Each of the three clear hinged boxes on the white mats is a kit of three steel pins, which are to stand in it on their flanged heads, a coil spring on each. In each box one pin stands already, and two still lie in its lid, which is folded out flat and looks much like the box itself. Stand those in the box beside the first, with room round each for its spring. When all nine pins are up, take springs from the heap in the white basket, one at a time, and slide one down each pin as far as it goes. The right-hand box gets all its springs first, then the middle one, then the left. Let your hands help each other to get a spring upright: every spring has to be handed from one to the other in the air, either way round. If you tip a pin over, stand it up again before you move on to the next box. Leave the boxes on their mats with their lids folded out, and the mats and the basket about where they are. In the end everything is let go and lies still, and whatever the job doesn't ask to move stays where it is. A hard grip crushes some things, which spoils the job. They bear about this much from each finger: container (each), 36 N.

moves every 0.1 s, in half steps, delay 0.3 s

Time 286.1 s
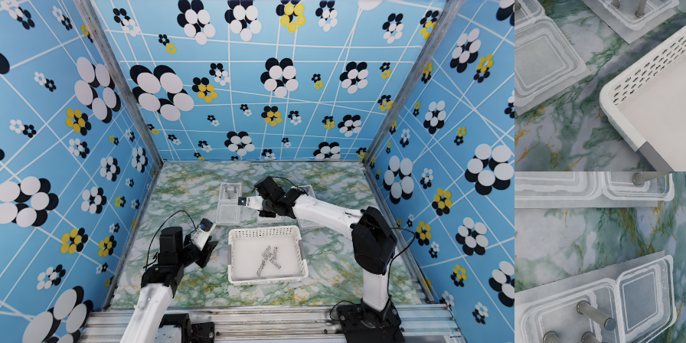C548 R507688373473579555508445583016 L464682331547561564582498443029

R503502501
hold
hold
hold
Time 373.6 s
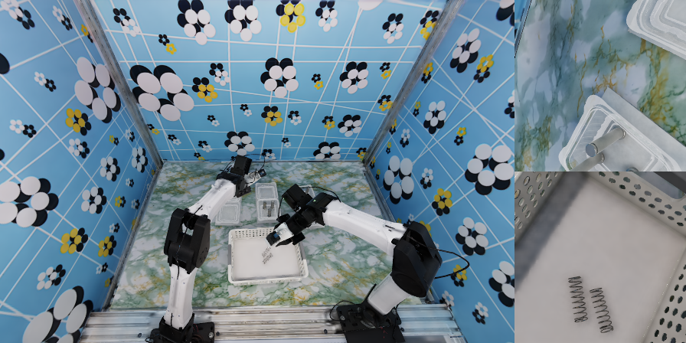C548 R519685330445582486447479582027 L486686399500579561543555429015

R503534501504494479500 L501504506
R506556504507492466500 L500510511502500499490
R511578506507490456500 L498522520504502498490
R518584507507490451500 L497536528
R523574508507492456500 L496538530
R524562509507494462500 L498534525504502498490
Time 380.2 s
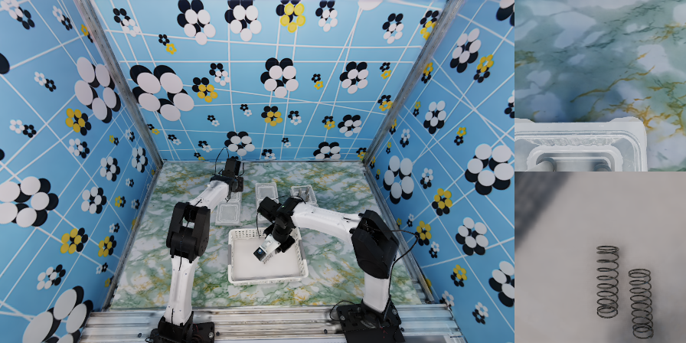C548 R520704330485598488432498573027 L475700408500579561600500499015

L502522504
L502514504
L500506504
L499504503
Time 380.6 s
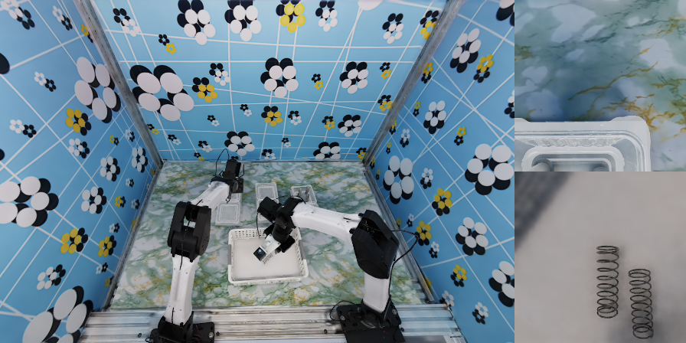C548 R520704330485598488432498573027 L475703408500579561600500499015

L501504502
L499504503
L499504503
L499504503
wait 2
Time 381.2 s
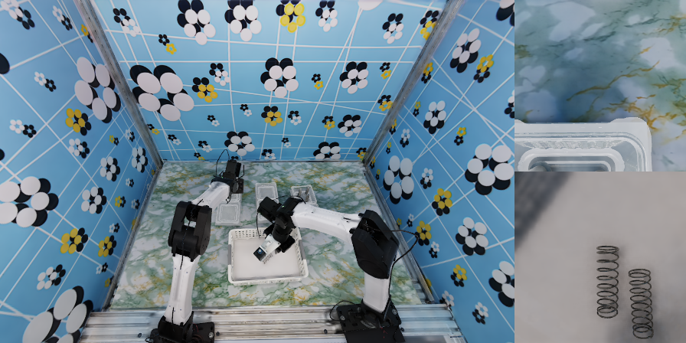C548 R520704330485598488432498573027 L475703408500579561600500499015

hold
hold
hold
R496510495 L500496500500500500514
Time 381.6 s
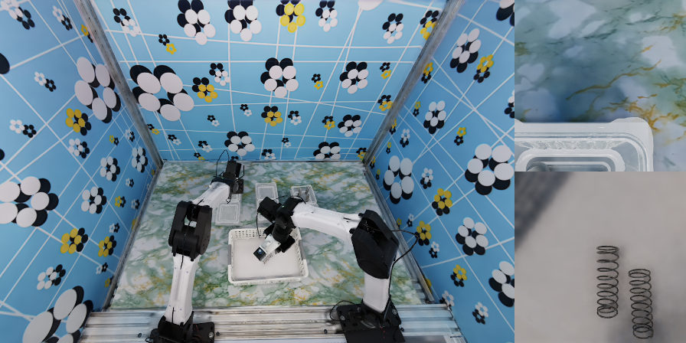C548 R520704330485598488432498573027 L475704408500579561600500500015

R490522491 L500494500500502500507
R486544487 L502492499500502500510
R482560484 L502490499
R484562487 L502470499504502500500
R487556495 L501450502508502499500
R487538501 L503420501514502498500
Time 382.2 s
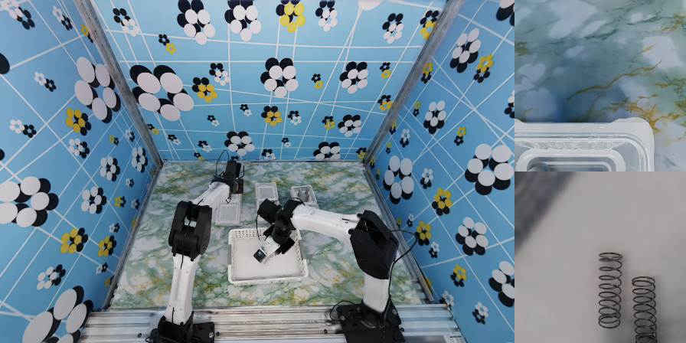C548 R519708328485598489431498572027 L475704408500579561600500500026

R487526501 L503390501520502496500
R491520500 L503374501524502494500
R494520496 L509372481520502496500
R496520495 L516386461513502499500
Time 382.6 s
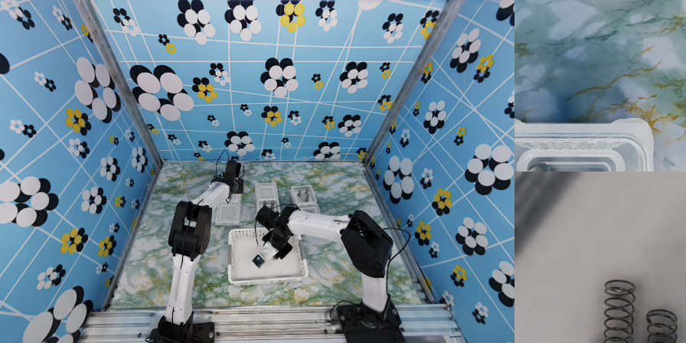C548 R518714328485598489431498572027 L475702408501579562600499500026

R498518494 L516422461506502499500
R498518494 L516450447498502501500
R498516494 L519474437491502504500
R499516494 L518484431487502506500
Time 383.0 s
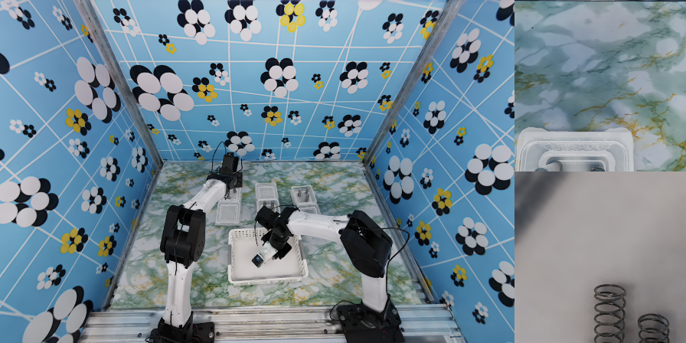C548 R517715328483598489431496572027 L475686407503573569600496500026

R499512494 L517478438491500504500
R501506497 L511472445495500504500
L505470456
L504470463497498503500
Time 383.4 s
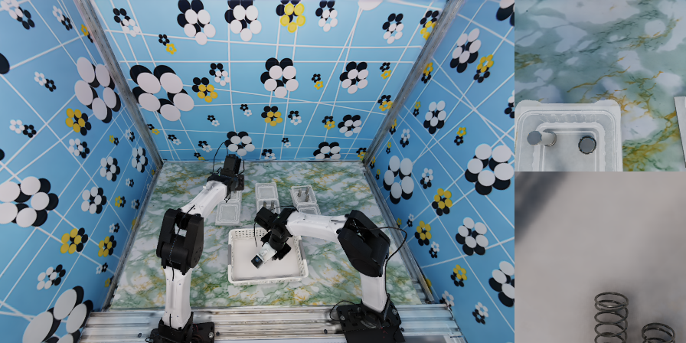C548 R517716327485598489431498573027 L478686399503577564600497499026

L505472467
L505474467497500503500
L507472466
L506470465497500503500
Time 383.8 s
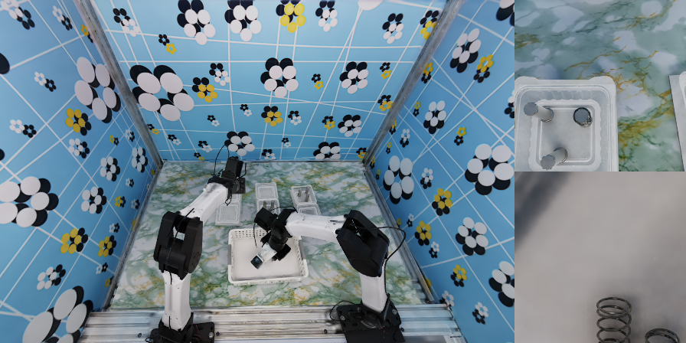C548 R517716327485598489432498573027 L478686396502578562600498499026

L505472467
L503472472
L501472478
L500472480
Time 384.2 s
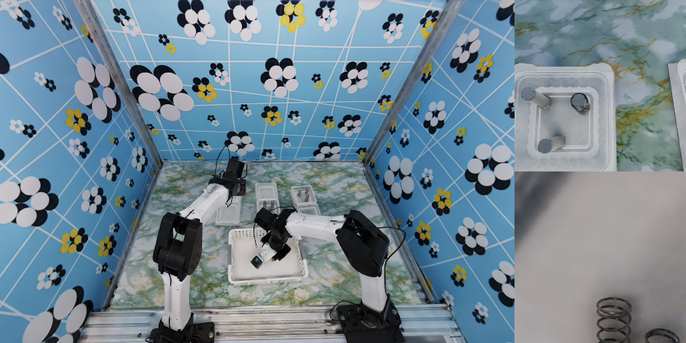C548 R517716327485598489432498573027 L479686393502580560600498499026

L501472482
L502472484
L502474488
L501484493
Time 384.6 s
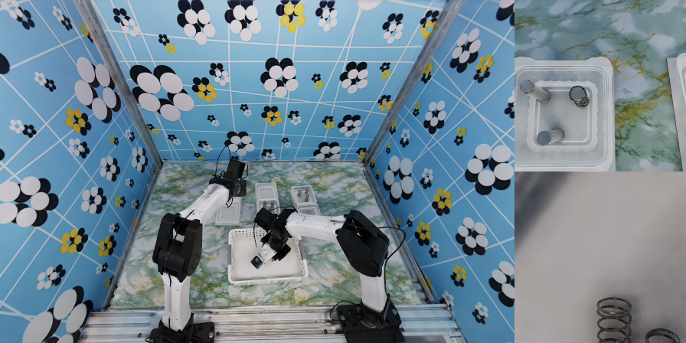C548 R517717327485598489432498573027 L479686392501580560600499500026

L498498496
L499506498
L499506498
L500504500
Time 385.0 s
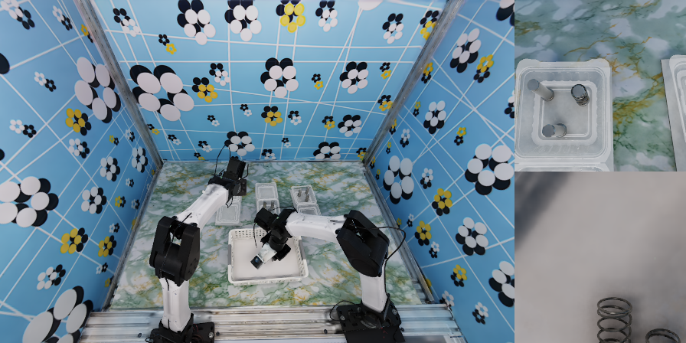C548 R517717327485598489432498573027 L480682390501579561600499499026

hold
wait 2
R500500500500498500473
R500500500500498500473
R500500500500498500486
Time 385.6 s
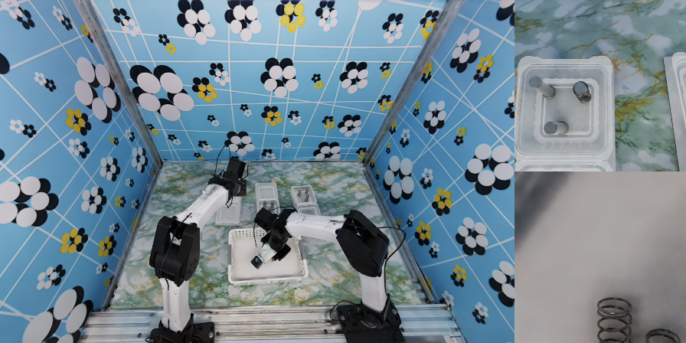C548 R517717327485598489432498573027 L479682390501579561600500500026

R500500500500498500486
R500500500500500500486
R498492501 L505502496504504500500
R497486503503500503490 L507500491508510499500
